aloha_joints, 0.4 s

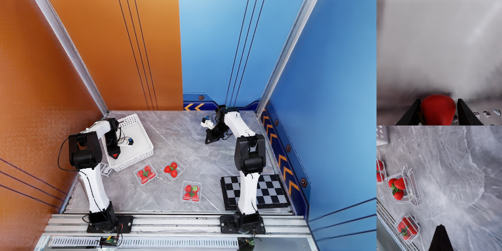R joints 9 121 105 -75 -30 -21, 388 -162 129, -8 49 -87, 48 -74 -47, 0. L joints 10 127 95 -68 -10 70, 367 395 25, -19 14 -97, -87 -48 10, 47. Camera -132 -66 892, 65 1 -76, 1 -100 -1
[0.169, 2.221, 1.656, -1.188, -0.173, 1.213, 0.51, 0.164, 2.106, 1.825, -1.305, -0.526, -0.367, 0.00]

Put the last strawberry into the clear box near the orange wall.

[0.166, 2.209, 1.663, -1.194, -0.171, 1.211, 0.39, 0.164, 2.106, 1.825, -1.305, -0.526, -0.367, 0.00]
